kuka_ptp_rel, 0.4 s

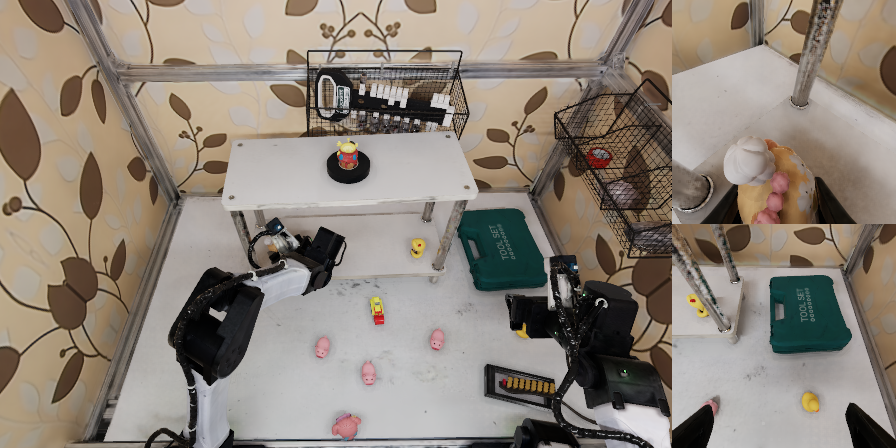R joints -10 37 43 -41 -7 -7, 241 -323 221, 82 -1 -57, -1 -100 0, 93. L joints -32 113 71 -15 -58 -59, 448 200 114, 70 57 -44, 67 -74 11, 45. Camera -117 51 882, 64 1 -77, -1 -100 -2

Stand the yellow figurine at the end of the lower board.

L: PTP_REL {A1 -0.01, A2 0.18, A3 0.24, A4 -0.58, A5 0.15, A6 -0.18}
L: GRIP(40.2)
